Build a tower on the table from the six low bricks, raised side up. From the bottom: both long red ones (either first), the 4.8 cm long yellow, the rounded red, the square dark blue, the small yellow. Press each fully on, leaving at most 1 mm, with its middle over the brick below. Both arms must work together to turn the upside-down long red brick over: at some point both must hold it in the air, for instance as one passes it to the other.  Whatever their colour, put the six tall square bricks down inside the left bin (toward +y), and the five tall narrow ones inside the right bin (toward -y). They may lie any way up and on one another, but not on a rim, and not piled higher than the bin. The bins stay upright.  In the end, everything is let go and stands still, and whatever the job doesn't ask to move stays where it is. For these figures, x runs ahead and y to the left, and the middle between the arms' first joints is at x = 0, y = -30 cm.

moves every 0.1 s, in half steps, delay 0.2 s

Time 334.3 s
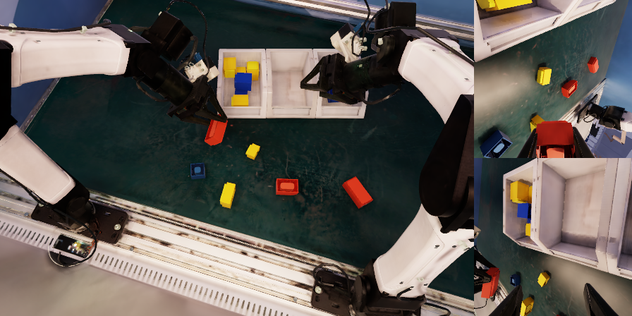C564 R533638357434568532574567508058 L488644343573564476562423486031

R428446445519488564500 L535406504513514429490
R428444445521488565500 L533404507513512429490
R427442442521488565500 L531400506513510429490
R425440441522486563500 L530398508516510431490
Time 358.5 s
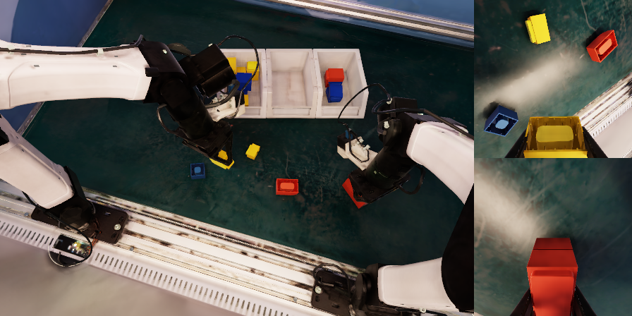C564 R565667307499600497589502546047 L487648323537590477574456449047

R498482503501498503500 L508448514463456484490
R497468498499498502500 L508446514462458485490
R495438501 L508446514462460485490
R491410504502500504500 L509444512464464486490
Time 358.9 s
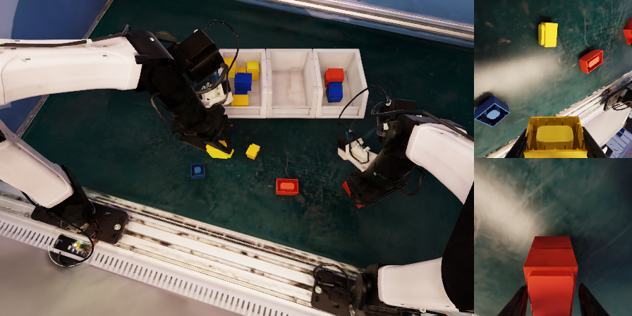C564 R565667307500600496589502546048 L487645326546585472582448475047

R490412506 L511446509471472486490
R467426506506512506510 L513446510471474486490
R441442506507520508510 L514442512472474484490
R434448511508524509506 L513442514474474485490
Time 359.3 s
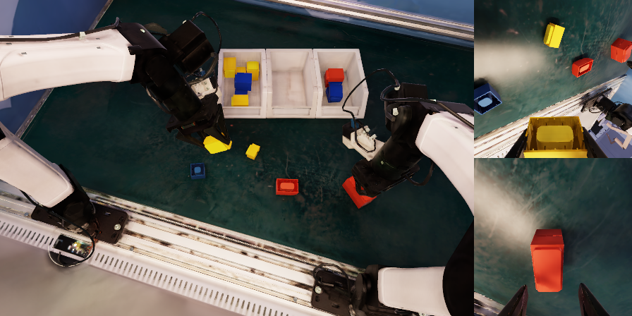C564 R565656309500600499589500545052 L486643328551580468584445498047

R425450522514532512500 L513442514473474487490
R421454529517538514500 L513440514470474488490
R424462528516538516500 L513442514473476487490
R422462532518540517500 L510444515470476488490
